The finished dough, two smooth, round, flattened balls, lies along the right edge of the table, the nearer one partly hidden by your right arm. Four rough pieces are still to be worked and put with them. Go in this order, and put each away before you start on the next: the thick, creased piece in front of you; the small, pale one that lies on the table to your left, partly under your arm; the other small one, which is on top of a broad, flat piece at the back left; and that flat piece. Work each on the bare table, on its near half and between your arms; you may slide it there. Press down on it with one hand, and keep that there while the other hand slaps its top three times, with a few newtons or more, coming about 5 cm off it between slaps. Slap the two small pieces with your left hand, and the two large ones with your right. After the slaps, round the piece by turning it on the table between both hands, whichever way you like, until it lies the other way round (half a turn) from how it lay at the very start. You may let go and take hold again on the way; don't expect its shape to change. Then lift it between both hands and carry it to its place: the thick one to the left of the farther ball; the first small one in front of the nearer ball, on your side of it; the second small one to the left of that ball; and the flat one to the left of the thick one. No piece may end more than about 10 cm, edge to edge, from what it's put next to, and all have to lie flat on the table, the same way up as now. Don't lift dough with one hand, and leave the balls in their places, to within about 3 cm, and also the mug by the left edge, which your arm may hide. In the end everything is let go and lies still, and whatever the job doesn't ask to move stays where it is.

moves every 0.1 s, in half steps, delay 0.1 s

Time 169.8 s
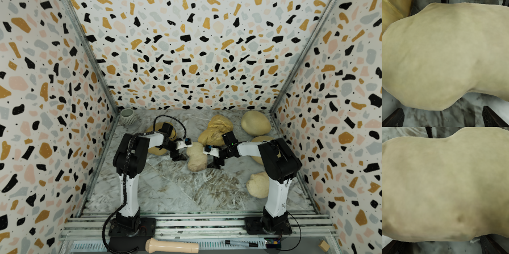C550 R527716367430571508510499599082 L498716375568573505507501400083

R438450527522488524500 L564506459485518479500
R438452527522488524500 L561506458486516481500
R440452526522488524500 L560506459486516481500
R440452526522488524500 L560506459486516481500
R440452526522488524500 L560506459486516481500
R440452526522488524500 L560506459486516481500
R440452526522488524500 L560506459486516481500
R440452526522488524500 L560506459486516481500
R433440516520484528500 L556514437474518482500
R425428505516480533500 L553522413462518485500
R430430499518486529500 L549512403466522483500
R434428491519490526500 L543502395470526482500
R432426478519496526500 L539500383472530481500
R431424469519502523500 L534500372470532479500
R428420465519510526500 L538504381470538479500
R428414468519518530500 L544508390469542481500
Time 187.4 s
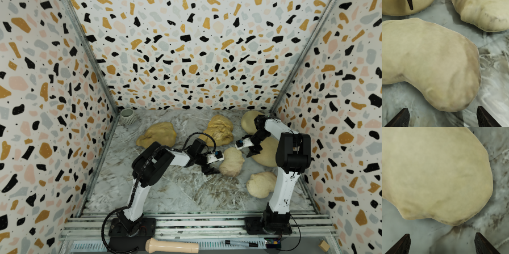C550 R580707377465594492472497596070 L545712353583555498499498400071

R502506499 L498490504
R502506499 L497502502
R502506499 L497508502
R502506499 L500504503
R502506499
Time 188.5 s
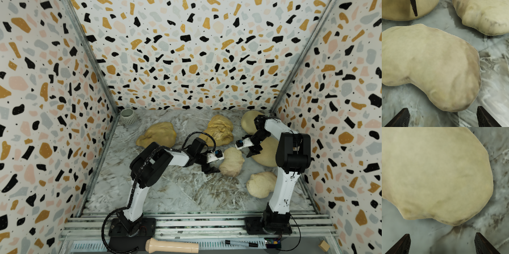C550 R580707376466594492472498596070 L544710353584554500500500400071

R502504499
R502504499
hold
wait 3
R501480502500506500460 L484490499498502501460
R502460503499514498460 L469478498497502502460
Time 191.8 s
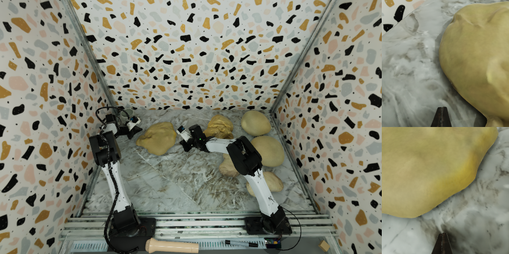C550 R486716397436564543561508579000 L424716422569551551553511416000

R488490514507502507500 L515508489493504487500
R491490509506500505500 L515508487492504486500
R491490509506500505500 L515508487492504486500
R491492509506500505500 L515508487492504486500
R491490509506500505500 L512510486491502487500
R491490509506500505500 L512510486491502487500
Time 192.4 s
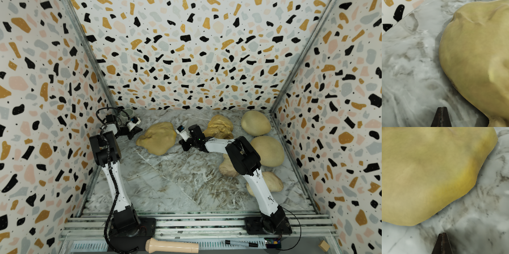C550 R485716398435562544561509579000 L424716422570551551553511416000

R491492509506500505500 L511510487492502489500
R493492507505500504500 L510510490493502490500
R495492506 L505508494495500494500
R495492504
R497492502
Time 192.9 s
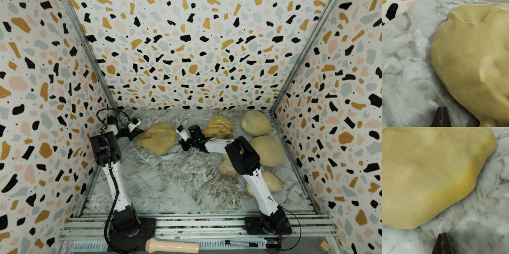C550 R485716399434561544561508579000 L426718420573548548552506415000

R497492502
R497492502
R497492502
R497492502
R497492502
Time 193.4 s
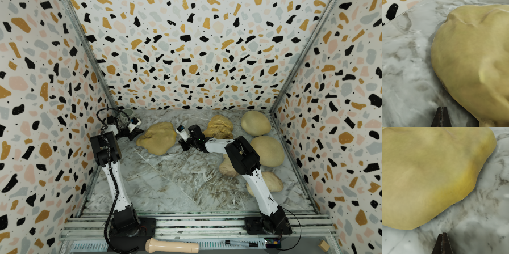C550 R485716399434561545561508579000 L426718420573548548553505415000

R498492501
R498494501
R498494501
R498494501
R498494501
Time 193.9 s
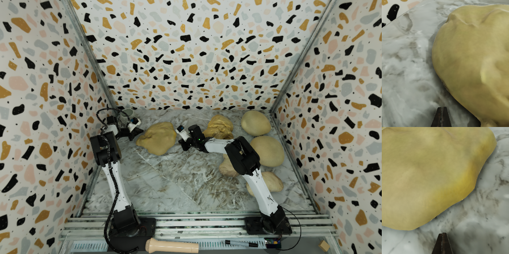C550 R485716399434561545561508579000 L426718421573548548553506415000

R498494501
R498494501
R500496500
L500496500
L498496501
L498496501
R493518497497502500500 L515494497498504497500
R487540492493504497500 L530492491494508492500
R483548490491504494500 L533494488491508491500
R486554488487502489500 L536496489491508491500
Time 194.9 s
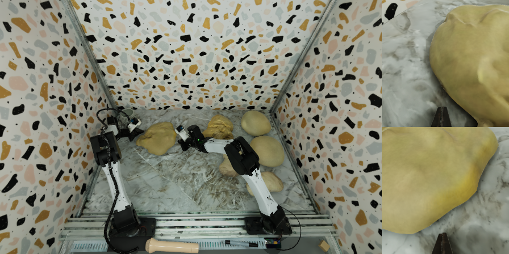C550 R483716399434560545561508579000 L426718420574548547552503415000

R491548487489500491500 L537498490491508491500
R492544486490500493500 L537502490491508491500
R485526486494496499500 L546508482488510487500
R472510485499494506500 L560516474483512483500
R453482482505488514500 L582520463476516478500
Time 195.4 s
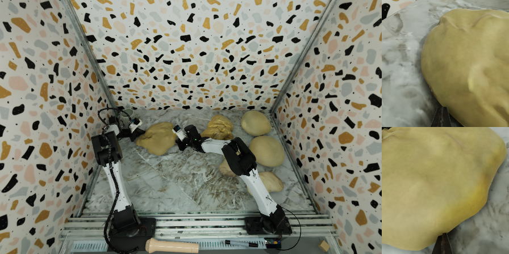C550 R479716400434560545561508579000 L429718419576547545551500414000

R436454480511482522500 L601526452469520471500
R439456480511482522500 L598526451469518471500
R439456480511484522500 L596524453470518472500
R439456480511484522500 L596524453470518472500
R439456480511484522500 L596524453470518472500
R440456482512484521500 L596524453470518472500
R440456482512484521500 L596524453470518472500
R440456482512482521500 L596526453470518472500
R440456482512482521500 L596526453470518472500
R416386476525474534500 L616492453472524461500
R396314472538466549500 L635460452475530449500
R405328465537468547500 L639454447478530452500
R414342456533468545500 L640448441479530454500
R421344446533470545500 L647452431477530455500
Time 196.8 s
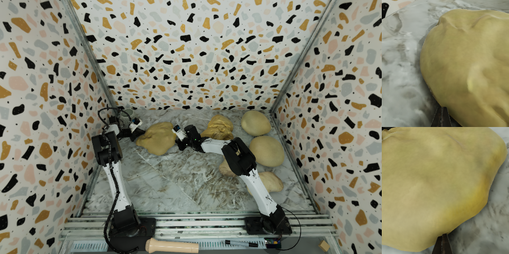C550 R479716400433559545561508579000 L429718419576548544551499414000

R432342436533472545500 L654456419476532456500
R443344425532472544500 L661458406473534455500
R450344417532474544500 L667460399472534458500
R457346413533476543500 L670462390469534461500
R458348412533476543500 L669466386468532462500
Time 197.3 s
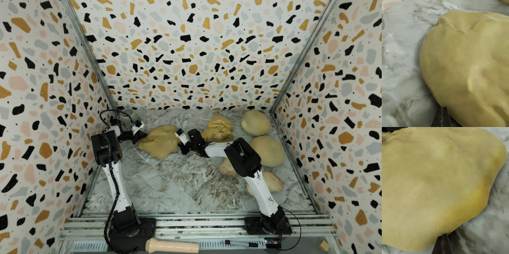C550 R483716393432557546561508579000 L434718413578547541548496413000

R460350413533476543500 L666466385468532462500
R459350416533476543500 L662468383466532463500
R460352418533476543500 L661468381464532464500
R461354419534478544500 L659470378464534464500
R464356423534478544500 L656470375463534465500
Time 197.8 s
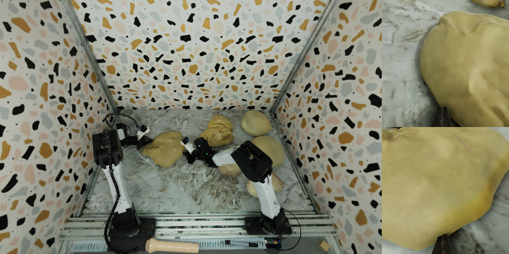C550 R493716377433559545560508580000 L445717400581548533543490410000

R465356427533478545500 L652470373463534465500
R467358430533480545500 L650472367464532467500
R469358433533480545500 L647472362464532467500
R470360438534482547500 L645472359462534468500
R469362441534482547500 L642472358459534468500
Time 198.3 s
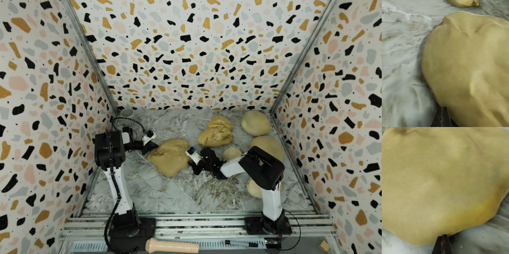C550 R501716360431559542558508581000 L456717389583549526536488407000

R473364445534484547500 L640474355459534468500
R474366447533484545500 L636474350457534467500
R477368450533486545500 L632474348455534468500
R479370454533486545500 L629474348453534470500
R478372466533490545500 L622474351453534470500
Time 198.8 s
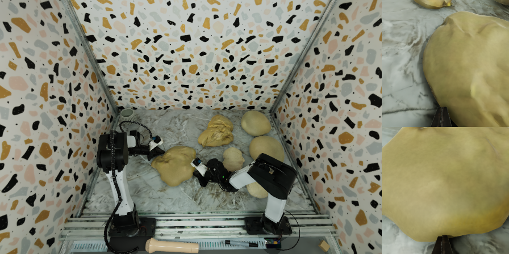C550 R507716345429559538554509584000 L466717378585550518527488405000

R475374479533492545500 L612472355453532472500
R466376495533494545500 L599472367453528472500
R465378506532496544500 L590472371453526472500
R484426502519498526500 L552478425471516484500
R505474494506500508500 L518484477489508495500
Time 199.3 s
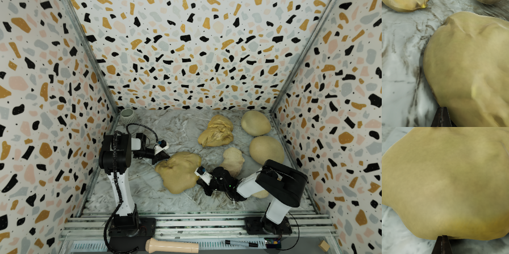C550 R512716333427559534548510587000 L475717370586550509518487403000

R528492487499502498500 L494484502496500501500
R551512475490504490500 L475484523500494507500
R551498478493506490500 L472474523495490511500
R544488486494506492500 L471464521491486514500
R509450513506508501500 L481460504485474531500
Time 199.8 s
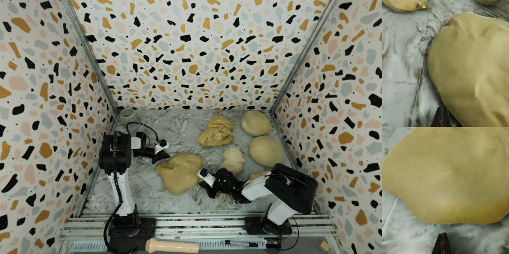C550 R516714330428560533548510587000 L474716371585552509520486403000

R483422532515508511500 L491458491481466546500
R455410557523512518500 L505450479487446557500
R437404573529514523500 L514446478493428559500
R428404581533516528500 L518438474509408543500
R425404584535518531500 L517428486527394527500
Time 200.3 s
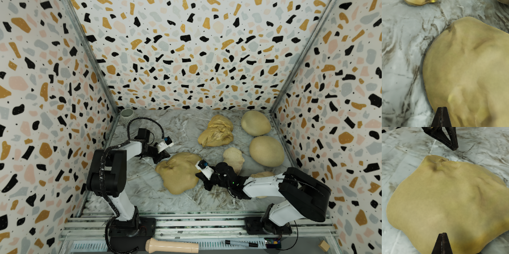C550 R509699338424549543552505586000 L476704364565572523544489411000

R430418580533518533500 L517442483538396497500
R433426578532516534500 L523448484544404476500
R450450561525514528500 L511472492539426469500
R466468545519510523500 L511480502532446469500
R482482526514508517500 L504492519524462478500
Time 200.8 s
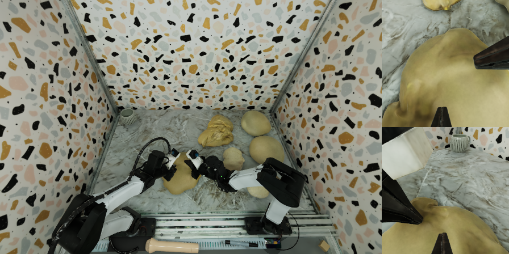C550 R495691351422530555558500582000 L484701349547568557577500436000

R490492517511504512500 L500504520516474488500
R495488511509504509500 L500496524515484494500
R500484507505502506500 L498488524513490498500
R500480507505502506500 L499478526513492498500
R502482506505502506500 L499478526513494498500
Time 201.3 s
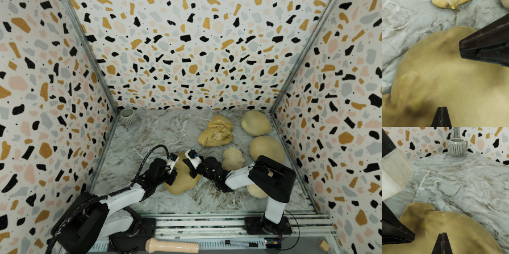C550 R494692353422527557559499581000 L484705348545564562582498443000

R502482506505502506500 L499478526513494498500
R502482506505502506500 L500478524513494498500
R502482506505502506500 L500482520510494500500
R502482506505502506500 L499488516507494500500
R501484504504502505500 L498492511
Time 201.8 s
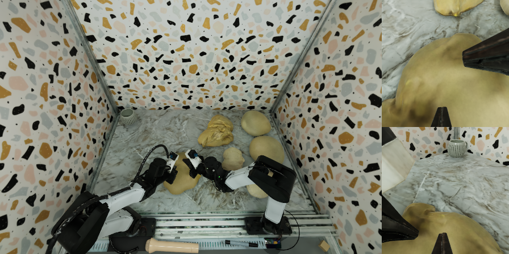C550 R494691353422526557559499581000 L484703350544561566583499445000

R501488504 L500492507
R501492502 L502494503
R501494502 L502496503
R501494502 L503496500
R501496502 L503496500
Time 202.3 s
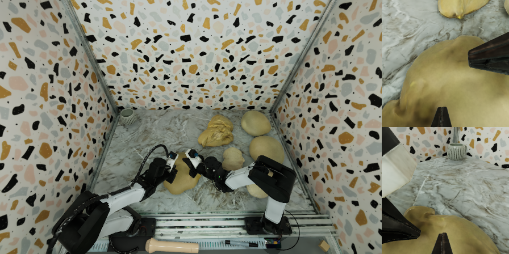C550 R494690353422524558559499581000 L483703351543560567584500446000

L503496500
L503496500
L503496500
hold
hold
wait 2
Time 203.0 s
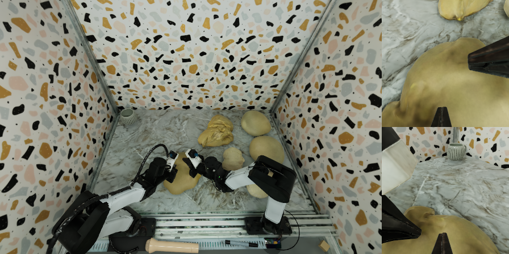C550 R494690353422524558559499580000 L484702351543560568584500446000

hold
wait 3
R497504500 L498512504503500500500
R493506500 L497522510506498498500
R493506500 L495534506504498499500
R494504502 L488546501501498502500
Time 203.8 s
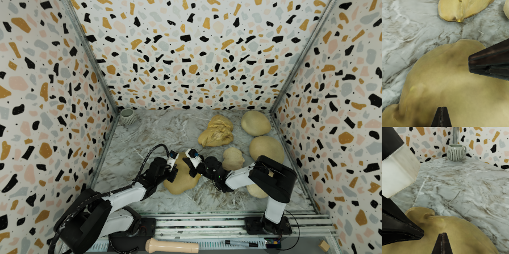C550 R494690353422523558560499580000 L484703352543559568584500446000

R496506501 L479558485492498506500
R497504500 L476566473485498511500
R497504500 L461586449472498520500
R497506500 L447608427460498526500
R497504500 L431634402446498534500
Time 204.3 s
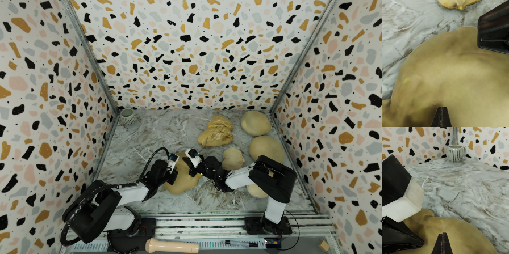C550 R493689354422523558560499580000 L484709351542561567584500446000

R497506500 L415658376434498542500
R497506500 L417654378434498542500
R497506500 L418650379436498541500
R499508498 L419646381436500541500
R499508498 L419646381436500541500
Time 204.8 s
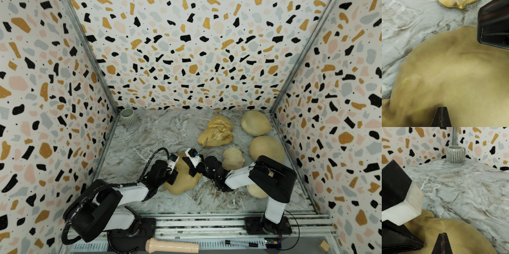C550 R493689354422523558560499580000 L484709351542561567584500446000

R499510498 L419646381436500541500
R499510498 L419646381438498540500
R500508500 L419646381438498540500
R500508500 L419646381438498540500
R500508500 L419644381438500540500
R500506500 L419644381438500540500
R500506500 L419644381438500540500
R500504500 L419646381436498541500
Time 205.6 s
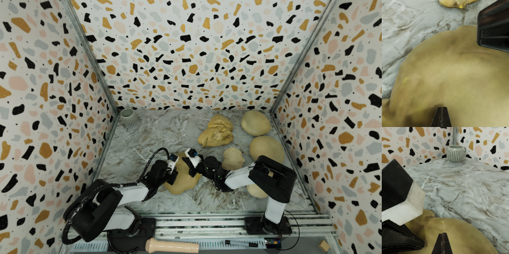C550 R493689354422523558560499580000 L484709351542561567584500446000

L419646381436498541500
L419646381436498541500
L419644381438500540500
R521568485481500474500 L419644381438500540500
R541636471461498446500 L419644381438500540500
R565672453450498430500 L419646381436498541500
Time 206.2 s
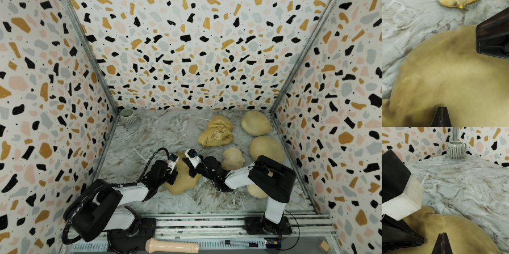C550 R494693353423529557560499580000 L484709351542561567584500446000

R583680440445498424500 L419646381436498541500
R573636447457498440500 L419646381436498541500
R563604454466498453500 L419644381438500540500
R536556474485498479500 L419644381438500540500
R506506495502498503500 L419644381438500540500
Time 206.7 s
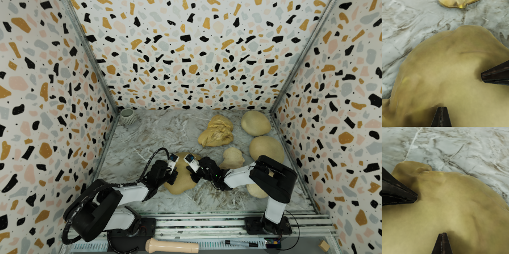C550 R498707350433554550559499580000 L484709351542561567584500446000

R489458508518498524500 L419644381438498540500
R471408521532498544500 L419644381438498540500
R464362526542498558500 L419646381436498541500
R464332526548498566500 L419646381436500541500
R482400513529498541500 L419646381436500541500
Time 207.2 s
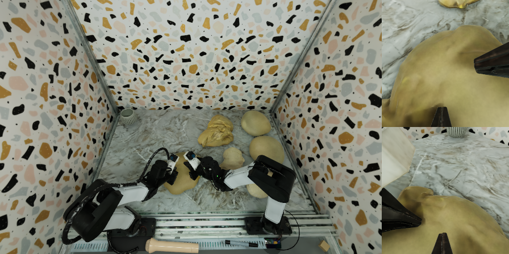C550 R495699352426540555560499580000 L484709351542561567584500446000

R500472500508498511500 L419644381438500540500
R528576480480498472500 L419644381438498540500
R549650465459498443500 L419644381438498540500
R573682447447498427500 L419646381436498541500
R589688436444498422500 L419646381436500541500
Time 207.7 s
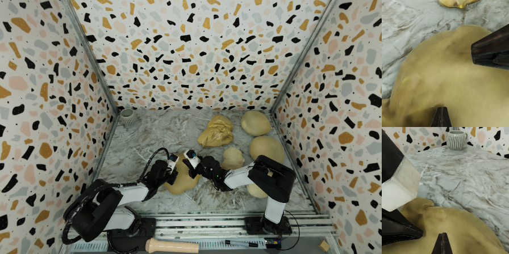C550 R494698353426537556560499580000 L484709351542561567584500446000

R581646441456498438500 L419646381436500541500
R568604451467498455500 L419646381436500541500
R539556472484498477500 L419646381436498541500
R510508493501498502500 L419646381436498541500
R492458506516498523500 L419644381438500540500
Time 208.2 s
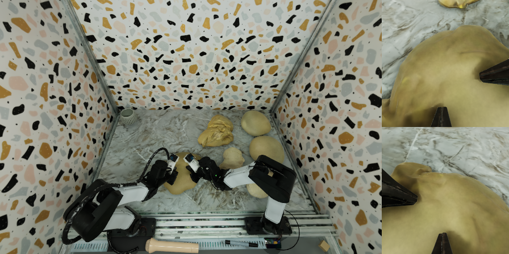C550 R498707350433554551559499580000 L484709351542561567584500446000

R474408519530498542500 L419644381438500540500
R464362526541498557500 L419644381438500540500
R464334526548498566500 L419648381436498541500
R482400513529498541500 L418648379436498541500
R498472501509498513500 L419646381436498541500
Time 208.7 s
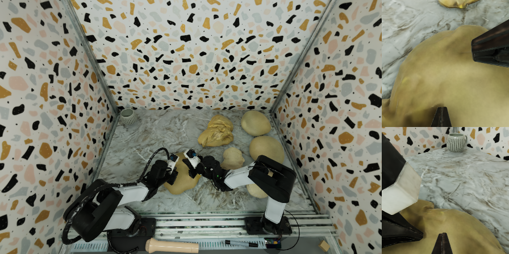C550 R493691354423527558560499580000 L484709351542561567584500446000

R528578480479498471500 L419644381438500540500
R549652465459498443500 L419646381436500541500
R573686447447498427500 L419646381436500541500
R589688436444498422500 L419646381436498541500
R581646441456498438500 L419644381438498540500
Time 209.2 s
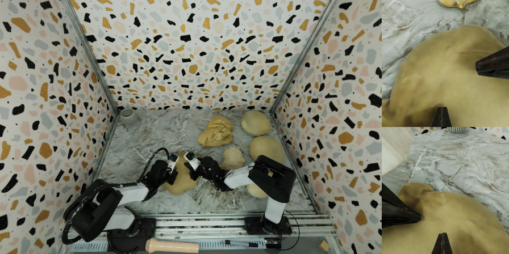C550 R497704351429547553560499580000 L484709351542561567584500446000

R568606451466498453500 L419644381438500540500
R539556472485498479500 L419644381438500540500
R510508493501498502500 L419646381436500541500
R492458506516498523500 L419646381436498541500
R472408520530498542500 L419646381436498541500
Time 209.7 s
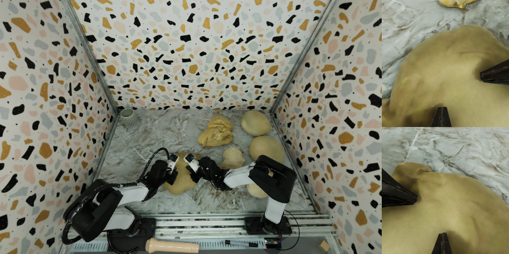C550 R498707350432553551560499580000 L484709351542561567584500446000

R464364526541498557500 L419644381438498540500
R464336526548498566500 L419644381438500540500
R481390514532498544500 L451584432463500524500
R495452504514498519500 L482526481489500508500
R502490496504496502500 L487502489495498506500
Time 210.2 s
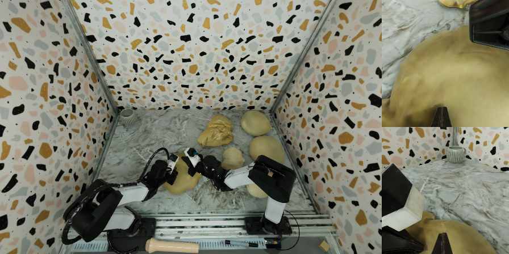C550 R492688354422522558560499580000 L484709351542561567584500446000

R505500494503494493500 L492478499500498503500
R508504497499490481500 L493466490499500506500
R509504499496484471500 L492458486500500507500
R508486501499476464500 L491466474497500512500
R509466506501470460500 L492480461492500516500
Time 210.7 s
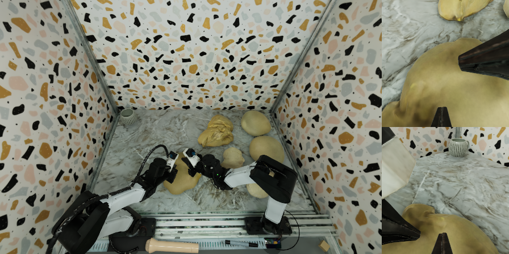C550 R492690355422530555557496582000 L484700351543559568584501446000

R507468507503460453500 L490496453484500519500
R506480505504452448500 L490504448481498521500
R507520510504438440500 L492512441476498525500
R510554510503428436500 L498514435472500530500
R507584517497420441500 L504526433479506540500
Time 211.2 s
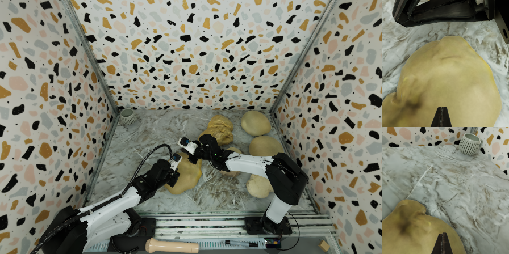C550 R490680363422546541535478591000 L488695342542565563581504442000

R511606515486418446500 L508538433487512547500
R509602513476422460500 L506560429499522553500
R508584514470428475500 L500568431508528556500
R503578515469436491500 L507562441517530544500
R503578515467442499500 L514562448523530535500
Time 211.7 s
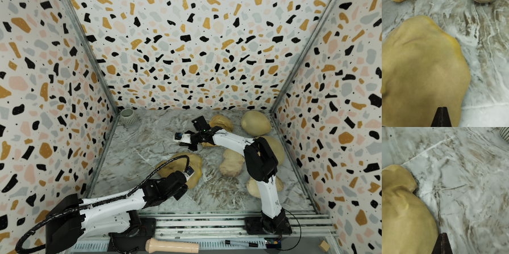C550 R487694379426567510492477597000 L496699326537576554566519427000

R506584505470452502500 L507572458521524529500
R507582500469462505500 L504574468519518523500
R510574483471472504500 L493568487514508517500
R508562477472478503500 L488566497512504513500
R509542469476484500500 L477554509510498510500
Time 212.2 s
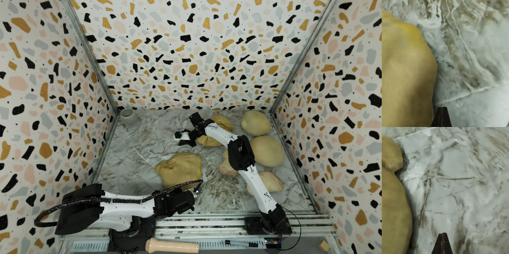C550 R484711389427567489471485595000 L501712316536577553549533419000

R508528467478490501500 L472546513507494510500
R508512467481494501500 L474530512506494508500
R505502469484494502500 L477520506504496509500
R506502471484494502500 L476518505504498509500
R507502473484494502500 L474518504503496510500
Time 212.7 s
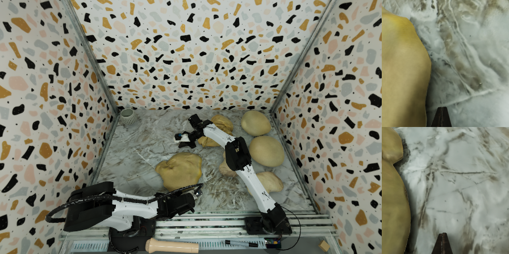C550 R484715388428568485469488594000 L500716317535576554549535420000

R508502474484496502500 L472518505503496510500
R507502475485496503500 L472520505503496510500
R508506474485496503500 L472520505503496510500
R507506475487496502500 L474520504503496510500
R505506479488496501500 L475518503503498510500
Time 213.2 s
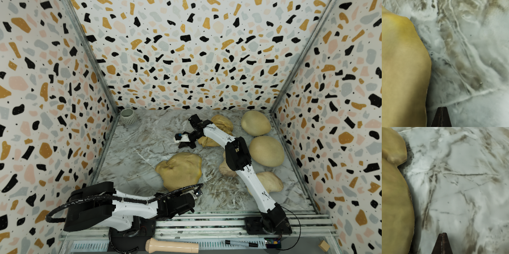C550 R484715387428567482468491594000 L500717317534577554549535420000

R502498489494498502500 L482512503501498509500
R501498494 L490506503
L494504502
L496502501
R499494506 L496502501
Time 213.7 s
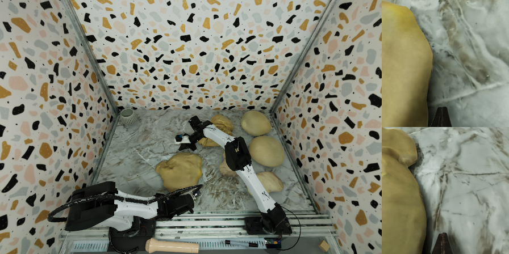C550 R485716384428566478467495594000 L498718317531577555548537421000

R499492506
R499492506
R499494506
R501494504
R500494503
R500494503
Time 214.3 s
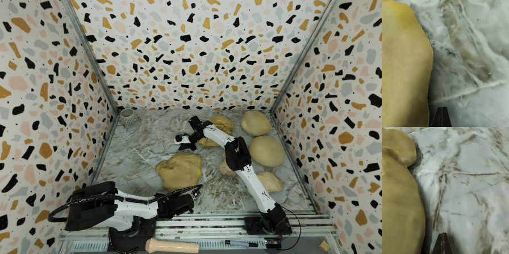C550 R485716384428566478467495594000 L497719317530577555548538421000

R501494502
R501496502
R501496502
R501494502
R501494502
R501494502
R501494502
R504492492493500500500 L497498507502496499500
R509490481486498501500 L494496516503492498500
R510492473481498501500 L488496521502490499500
R509492469480498500500 L483498524503488500500
R504498465482496498500 L484498522504490502500
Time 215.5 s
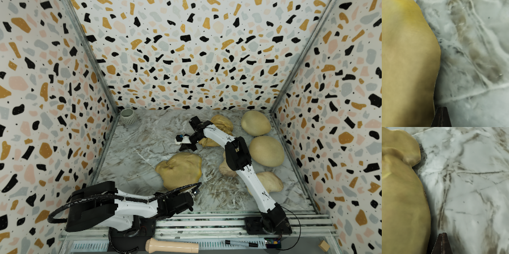C550 R486716383428565475466499594000 L495719319528578557551538423000

R501500460480496497500 L484498516504492502500
R501510443475494493500 L480500517506492505500
R501520426467492489500 L474498522509488509500
R506528402457490484500 L474486536516482506500
R507536377446488480500 L472474550525478504500
